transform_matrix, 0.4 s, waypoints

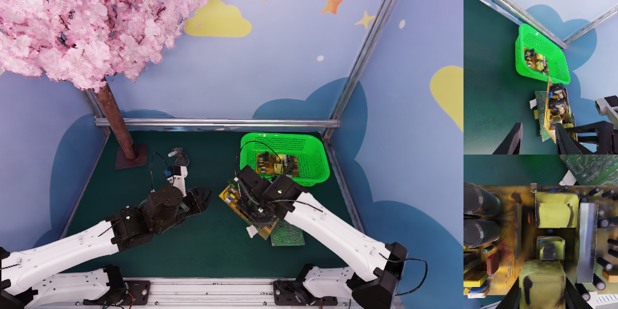R 191 -116 214, 32 17 -93, -58 -74 -34, 37. L 231 16 258, 70 -58 -41, -16 -69 71, 36. Camera -125 -54 879, 63 -1 -77, 0 -100 1
right matrix: 0.748 -0.581 0.320 0.191 -0.649 -0.741 0.170 -0.116 0.138 -0.335 -0.932 0.214; gripper: 0.037
left matrix: 0.693 -0.155 0.704 0.231 0.437 -0.686 -0.581 0.016 0.573 0.711 -0.408 0.258; gripper: 0.036

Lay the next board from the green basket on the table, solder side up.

right matrix: 0.655 -0.643 0.397 0.182 -0.738 -0.657 0.154 -0.118 0.161 -0.394 -0.905 0.229; gripper: 0.000
left matrix: 0.653 -0.129 0.746 0.192 0.598 -0.516 -0.613 -0.013 0.464 0.847 -0.260 0.248
